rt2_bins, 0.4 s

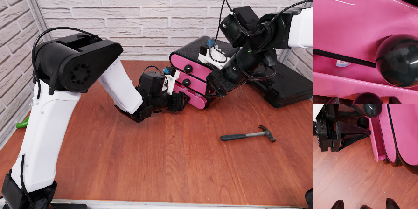R 314 -128 152, 36 25 -90, 60 -80 1, 44. L 418 -44 33, 63 -68 -39, -60 -73 31, 52. Camera -128 33 502, 73 2 -68, 2 -100 -1

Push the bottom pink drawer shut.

0 128 128 128 128 128 128 129 133 124 131 128 128 128 102
